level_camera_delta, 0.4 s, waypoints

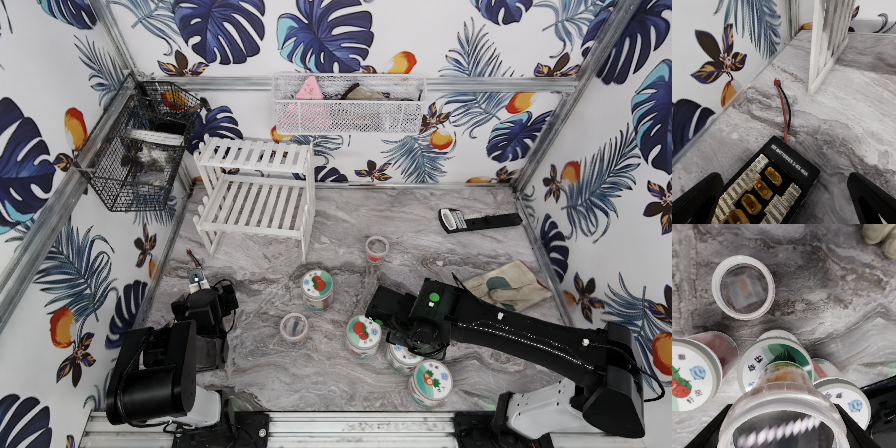R 173 744 275, 13 96 24, 93 -3 -36, 70. L -344 834 430, -42 43 80, 90 10 42, 94. Camera 892, 0 78 62, 100 0 0

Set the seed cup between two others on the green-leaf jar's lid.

R497510505501498503496 L500501500500500500500
